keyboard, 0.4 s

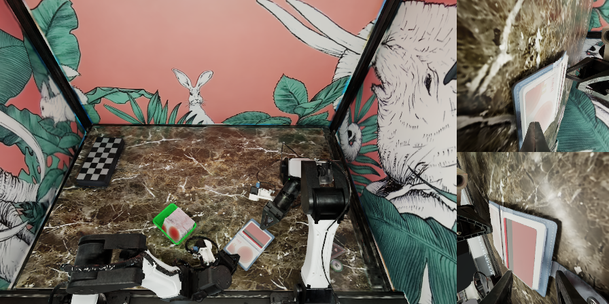R 137 851 371, -52 69 -50, 44 72 54, 45. L 33 861 262, 60 52 61, 35 -85 39, 0. Camera 881, 1 77 63, 100 -1 0

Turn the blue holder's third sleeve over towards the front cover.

R> f1 w1 x1
